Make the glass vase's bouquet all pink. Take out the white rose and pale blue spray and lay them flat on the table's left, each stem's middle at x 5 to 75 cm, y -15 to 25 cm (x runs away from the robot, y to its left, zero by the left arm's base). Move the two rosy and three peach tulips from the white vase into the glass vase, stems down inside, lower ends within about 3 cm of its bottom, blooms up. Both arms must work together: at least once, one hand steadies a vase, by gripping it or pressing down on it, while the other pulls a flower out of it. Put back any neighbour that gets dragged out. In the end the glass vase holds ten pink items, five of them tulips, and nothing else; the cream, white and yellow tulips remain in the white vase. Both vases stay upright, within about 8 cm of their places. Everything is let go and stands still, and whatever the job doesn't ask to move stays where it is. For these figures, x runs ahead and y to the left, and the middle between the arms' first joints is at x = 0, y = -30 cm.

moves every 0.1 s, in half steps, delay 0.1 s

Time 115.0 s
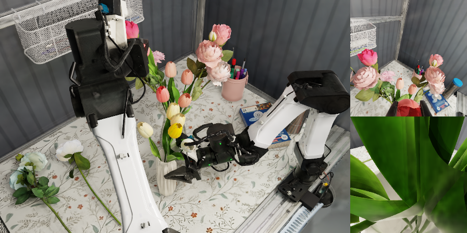C546 R491695383405530491491500600060 L481598398532519593593477472023

L513560541483494516500
L513562541483494518500
L512568545481494517500
L513572551479494515500
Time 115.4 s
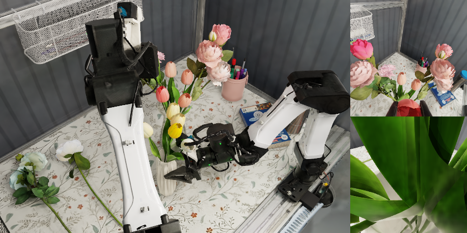C546 R491695383405530491491500600060 L485607405531529591595482474023

L512576553480494511500
L512576555481494509500
L508578552481492507500
L506578554480492505500
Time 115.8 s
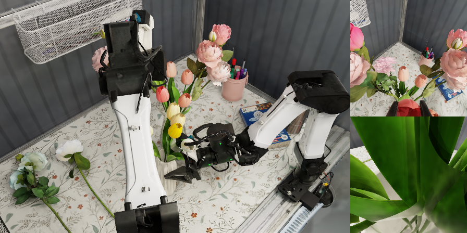C546 R491695383405530491491500600060 L488618413529540587596484476023

L503582549479490502500
L502586546477488500500
L499588541474484497500
L496588536471480494500
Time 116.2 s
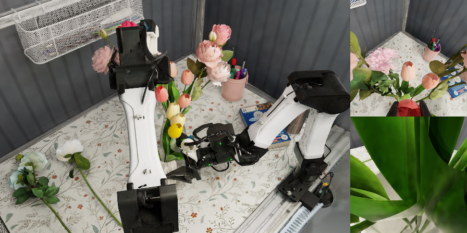C546 R491695383405530491491500600060 L490632422526550582597483480022

L496568536477480492500
L497550534482482491500
L498526520490486493522
L499512510495490495522
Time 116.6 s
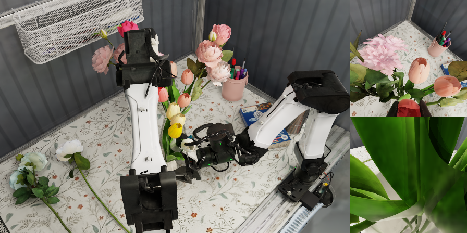C546 R491695383405530491491500600060 L489642427522558578597480488022

L502506501497492497513
L502504501497494497500
L504506499
L504504499
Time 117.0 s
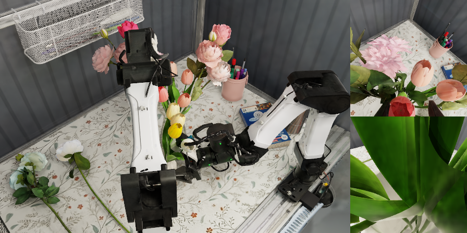C546 R491695383405530491491500600060 L489643428520559578597478491043

L504504499
L502504499
hold
hold
